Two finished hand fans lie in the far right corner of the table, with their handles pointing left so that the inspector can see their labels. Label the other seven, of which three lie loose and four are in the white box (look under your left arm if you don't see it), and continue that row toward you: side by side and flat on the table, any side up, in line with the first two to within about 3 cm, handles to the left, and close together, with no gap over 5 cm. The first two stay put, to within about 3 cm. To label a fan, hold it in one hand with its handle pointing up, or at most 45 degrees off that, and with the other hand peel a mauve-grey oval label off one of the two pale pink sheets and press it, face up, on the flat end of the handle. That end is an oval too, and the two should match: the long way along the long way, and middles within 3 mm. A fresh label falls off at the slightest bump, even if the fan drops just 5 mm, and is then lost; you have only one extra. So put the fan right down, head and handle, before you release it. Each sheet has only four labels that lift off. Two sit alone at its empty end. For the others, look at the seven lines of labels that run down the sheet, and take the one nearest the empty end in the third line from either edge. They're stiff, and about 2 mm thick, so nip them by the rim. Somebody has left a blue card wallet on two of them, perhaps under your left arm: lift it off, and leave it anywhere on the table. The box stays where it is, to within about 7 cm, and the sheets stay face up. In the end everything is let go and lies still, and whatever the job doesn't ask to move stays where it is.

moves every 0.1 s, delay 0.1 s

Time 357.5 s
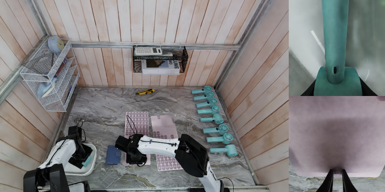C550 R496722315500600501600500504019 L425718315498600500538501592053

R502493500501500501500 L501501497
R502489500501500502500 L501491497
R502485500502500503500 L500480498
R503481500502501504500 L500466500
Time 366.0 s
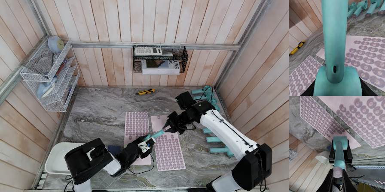C550 R531676341444583502558540429019 L515706341562530572561539431053

R500507498
R500504498
R500502498
R500501498
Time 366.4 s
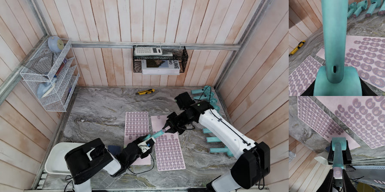C550 R531677341445584501558539429019 L515706341562530572561539431053

hold
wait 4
R498502499500499499500
R496504498499499499500
R495505498
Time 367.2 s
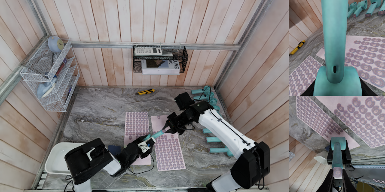C550 R531678340445584499559538429019 L515706341562530572561539431053

R497504499
R499502501
R499500502
R499500503
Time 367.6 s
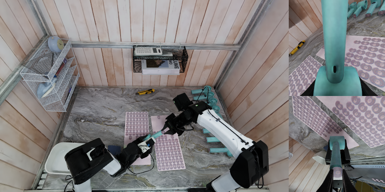C550 R530679339446584498560537429019 L515706341562530572561539431053

R499500503
R499500503
R499500503
R500499502
R500499502
R500499502
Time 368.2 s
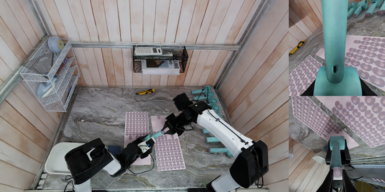C550 R530679339446584498560536429019 L515706341562531572561538431053

R500499502
R500499502
hold
hold
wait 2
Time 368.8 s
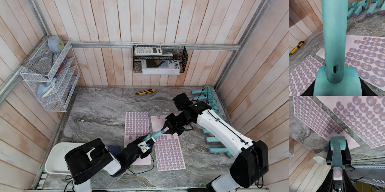C550 R530679340445584499559538429019 L514706341562531572561538431053

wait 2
R500500499499499499500
R498501499
R499501499
hold
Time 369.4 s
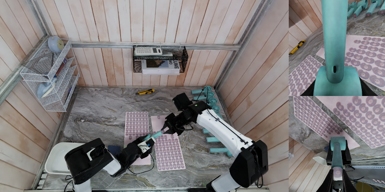C550 R530679340446584498560537429019 L514706341562531572561539431053

L501498501
L501498501
L501498500
R498500499 L501498500
L501498500
L501498501
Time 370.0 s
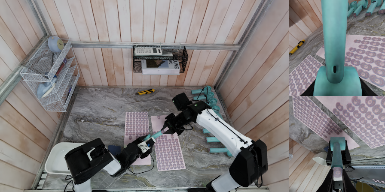C550 R530679340447585498560536429019 L514707341562531572561539431053

L501498501
L501498501
L501498500
L501498500
L501498500
L501498501
L501498501
L501498501
L501498500
L501498500
L501498500
L500498501
hold
L501498500
L501498500
R499499499500499501524 L501498500
R499499499500499501524
R501499501500500500515
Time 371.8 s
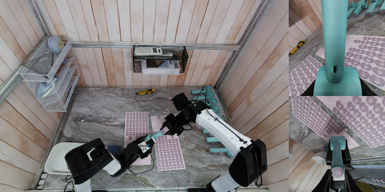C550 R528679339446584497561536430035 L515706341562531572561539431053

R506499505
R509496505502503499500
R510493504503503500500
R513487504505504501500
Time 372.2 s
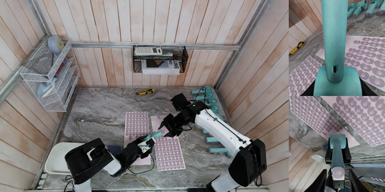C550 R528679339445584496562537430043 L515706341563530572561539431053

R515481503507505502500
R518475502508506504507 L501499503499502499490
R520474501508507504507 L504497505499505498490
R521482505500509507500 L509494510498510495490
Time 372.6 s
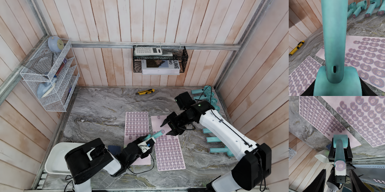C550 R531674340443582502558542430047 L515706341563530571561538430053

R520490508493510510500 L512493513496515492490
R519497511487510513500 L517494514495520491490
R517499512483510515500 L520497511493524490490
R514500512481509516500 L523500508492527490490
